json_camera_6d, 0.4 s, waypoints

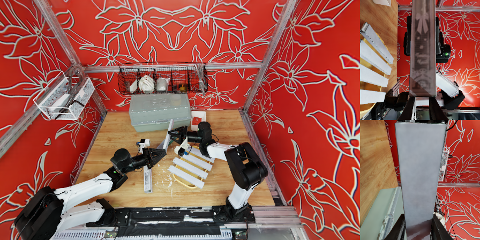R -51 79 782, -99 -10 13, -3 -68 -73, 32. L -80 160 707, 93 -27 26, 0 -69 -72, 16. Camera 859, -3 -67 -74
{"right": {"position": [-0.051, 0.079, 0.782], "rotation": [-0.160, 0.723, -0.672, -0.031, -0.684, -0.729], "gripper": 0.032}, "left": {"position": [-0.080, 0.160, 0.707], "rotation": [-0.379, -0.667, 0.641, 0.002, -0.694, -0.720], "gripper": 0.016}}

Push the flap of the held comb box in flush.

{"right": {"position": [-0.052, 0.081, 0.779], "rotation": [-0.137, 0.727, -0.673, -0.031, -0.683, -0.730], "gripper": 0.025}, "left": {"position": [-0.095, 0.171, 0.697], "rotation": [-0.407, -0.659, 0.633, 0.000, -0.693, -0.721], "gripper": 0.055}}
